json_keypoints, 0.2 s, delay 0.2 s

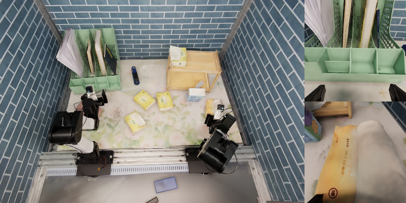R 228 -411 31, 79 -15 -59, -19 -98 -1, 69. L 368 324 118, 97 10 -21, 11 -99 2, 93. Camera -197 8 966, 50 -3 -86, -4 -100 2
{"right": {"points": [133.3, -393.3, 102.1, 236.9, -367.5, 31.6, 220.1, -454.8, 31.0]}, "left": {"points": [251.6, 311.3, 142.7, 374.4, 267.7, 118.6, 362.1, 379.8, 116.8]}}

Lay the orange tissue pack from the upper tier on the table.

{"right": {"points": [134.5, -391.8, 97.7, 239.9, -359.5, 27.6, 220.2, -461.0, 27.5]}, "left": {"points": [251.5, 311.4, 142.8, 374.4, 267.7, 118.8, 362.1, 379.8, 117.0]}}
